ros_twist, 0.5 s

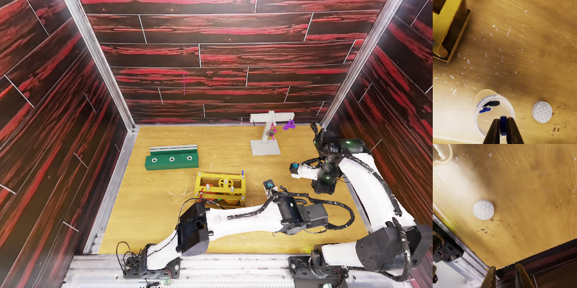R 218 -305 204, 1 -9 -100, 88 -47 5, 20. L 162 -153 160, 56 -10 -82, 25 -93 28, 5. Camera -124 62 885, 63 0 -77, 0 -100 -1

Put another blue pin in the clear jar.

right_twist: {linear: {x: 0.000, y: 0.000, z: 0.000}, angular: {x: 0.00, y: 0.00, z: 0.00}}
right_gripper: {position: 0.020}
left_twist: {linear: {x: 0.000, y: 0.005, z: -0.037}, angular: {x: 0.03, y: 0.00, z: -0.01}}
left_gripper: {position: 0.000}
